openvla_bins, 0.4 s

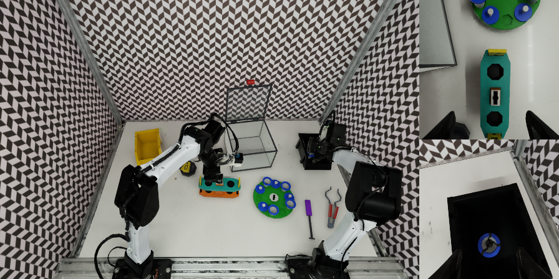R 490 26 972, 17 -8 98, 97 17 -16, 59. L 40 129 835, 39 58 72, -4 79 -62, 80. Camera 886, -1 -63 -77

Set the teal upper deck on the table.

128 128 128 128 128 128 161 128 128 128 128 127 128 214
